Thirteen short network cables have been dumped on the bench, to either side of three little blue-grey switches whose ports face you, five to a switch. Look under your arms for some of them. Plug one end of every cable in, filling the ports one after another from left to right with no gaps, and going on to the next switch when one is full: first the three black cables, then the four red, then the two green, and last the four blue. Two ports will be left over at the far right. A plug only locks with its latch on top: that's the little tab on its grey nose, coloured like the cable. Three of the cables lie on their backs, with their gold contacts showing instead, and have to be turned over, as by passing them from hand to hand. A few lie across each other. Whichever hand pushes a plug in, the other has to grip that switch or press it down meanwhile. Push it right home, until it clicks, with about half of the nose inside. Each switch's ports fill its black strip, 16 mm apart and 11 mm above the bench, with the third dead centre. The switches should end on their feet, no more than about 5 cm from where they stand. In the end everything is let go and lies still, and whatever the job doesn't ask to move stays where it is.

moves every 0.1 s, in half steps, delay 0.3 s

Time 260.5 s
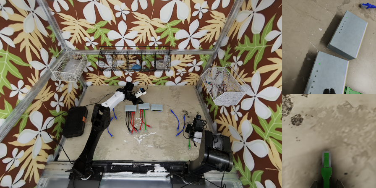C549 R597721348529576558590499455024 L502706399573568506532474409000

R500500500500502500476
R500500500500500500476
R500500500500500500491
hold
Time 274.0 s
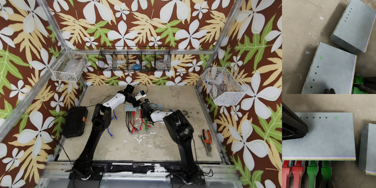C549 R509719384495577563600500508005 L501714398572570505532473409000

R494496501 L502518499
R494496501 L502518499
R494496501 L500518500
R494496501 L500518500
R494496501 L500518500
R497496502 L500518500
R498496504 L500518500
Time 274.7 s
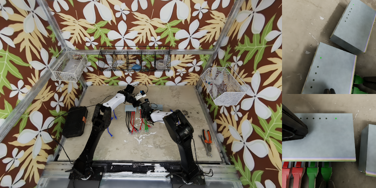C549 R509719384495577563600500508005 L501714398572570505533473409000

R498496504 L500518500
R498496504 L500518500
R498496504 L500518500
R498496504 L500518500
R498496504 L500518500
R498496504 L498518501
R498496504 L500518500
R498496504 L500518500
R498496501 L499518498
R498496501 L499518498
R500500500498500501496 L499518498
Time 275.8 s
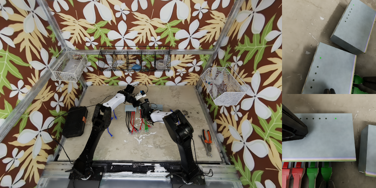C549 R509719384495577564600500508005 L501714398572570505532473409000

R503502498 L499518498
R503502498498500501514 L497512499500500500500
R503502498498500501508 L497506502502500499500
R503500498497500499505 L498486504506500494500
R505506490493500497500 L499464503508502490500
R508496486491500496500 L502442503513502487500
R509484483491498496500 L503422505516504488500
R509460476491500496500 L505418504516504488500
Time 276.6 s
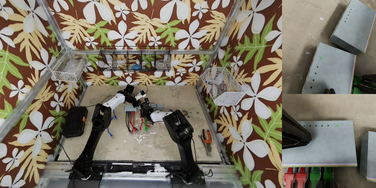C549 R508718386494575566600501508013 L501714398573569505532472409000

R508438470492498498500 L505414504516504488500
R523432468495496499500 L505414504516504488500
R535438470497494499500 L505414504514504489500
R561466470495488499500 L508414505513504487500
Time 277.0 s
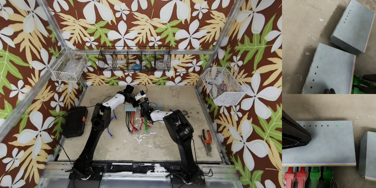C549 R509716385495576564600500508013 L501714398573568505531473409000

R586500465490482495500 L508416505513504487500
R588516468487480494500 L509416504513506487500
R580512473491474496512 L512418504513506487500
R567500476495468499512 L515420502512508486500
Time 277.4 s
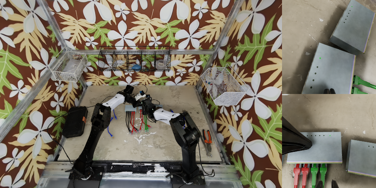C549 R513706384493574567600501509013 L501714398573568506531474409000

R569496475497466499507 L518420503512508486500
R544494476498470501500 L518422503512508486500
R545496478498470501500 L522422506513510483500
R550498475498468501500 L525428506512512481500
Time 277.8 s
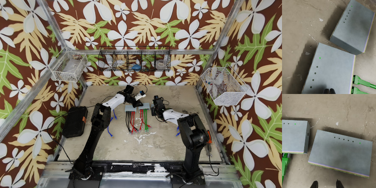C549 R530708383491577563599499515024 L501714398573568505531473409000

R561500470497466502500 L526430505512512481500
R548500471497472502500 L524434502509512480500
R544498472497470502500 L525438499509512480500
R542502468497466502500 L526436501508512479500
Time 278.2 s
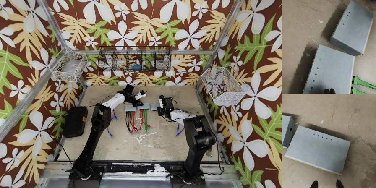C549 R541708383486576563597499523024 L501713399573568506531474408000

R557504466495464503500 L529434501510514478500
R544504464494472501500 L524432502511512479500
R533506462492470502500 L523434500509512480500
R518506464493468504500 L523436500509512480500
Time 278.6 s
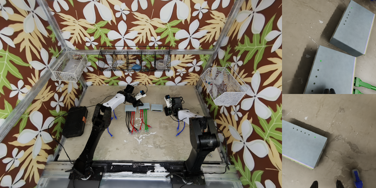C549 R552707384481575563595498531024 L502714399574567504530473408000

R519506465493470504500 L525436499509512480500
R525504471493476504500 L522436498508512481500
R508504474494478506500 L521438497508512481500
R496512477492480507500 L521438497508510481500
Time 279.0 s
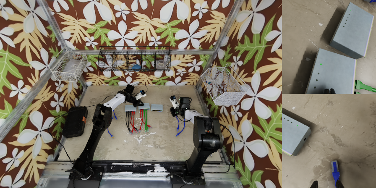C549 R562708382477576561592496539024 L503714399575566504528473408000

R492520475491482508500 L521438497509510483500
R492526475489484509500 L520438498509510483500
R495528475489486509500 L518440499509510483500
R495528475489488509500 L516444500508508486500
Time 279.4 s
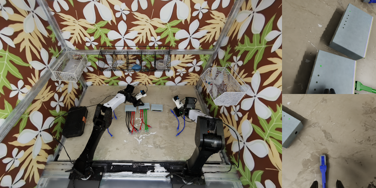C549 R567707382475575561590494543024 L503713399576565503527473408000

R488528477491488508500 L512454500508504490500
R485528479491490508500 L507464503506502494500
R483524480492490510500 L504470502507500496500
R483520480492490510500 L504472502505500497500
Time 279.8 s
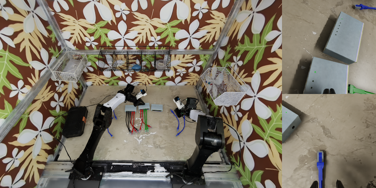C549 R569709382474576560589495545024 L505711399579562501523472407000

R483516480493492509500 L502476503
R483514480493492509500 L501490502
R483514480493492509500
R484516477492492510500 L499510498
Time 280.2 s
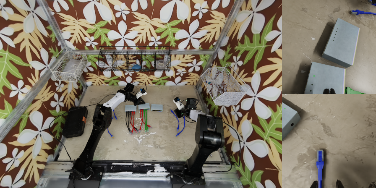C549 R569711381473576559588495547024 L506707399581559501521474406000

R486516476491494508500 L499510498
R489516478490496506500 L499508498
R490516480491498505500 L499508498
R493514485494498501500 L497510499
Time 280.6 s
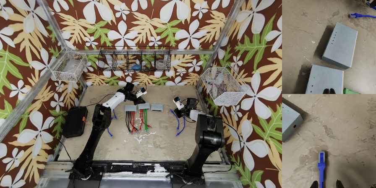C549 R569710382471575559588496548024 L506705399581559502521475406000

R497510490 L497508499
R501504497 L497508499
L499508498
L497508499
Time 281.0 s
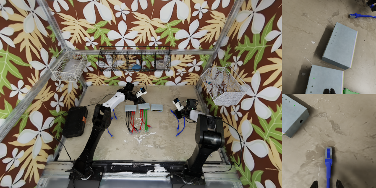C549 R567712379468576556587500550024 L506705399581559502521475405000

L498506501
L498504501
L498504501
L498504501
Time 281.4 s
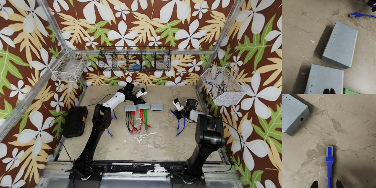C549 R567712379468577556587500550024 L506705399581559502521474406000

L498504501
L498504501
L498504501
L498504501
hold
L498504501
hold
R502500503
R503502505500502500500
R501514509
R497522514
R497518514
R498514515
R496510516
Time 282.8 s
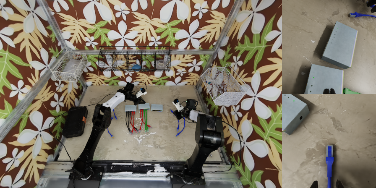C549 R567714379468577555587500550024 L506705399581559502521474406000

R493512516
R492512514
R492510514
R491510512
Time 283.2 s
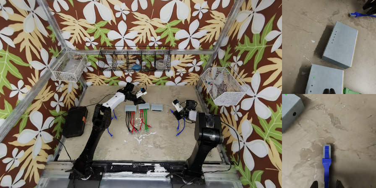C549 R568718380469578555587500550024 L506706399581559502521474406000

R491510512
R493504511
R493500509
R494500506
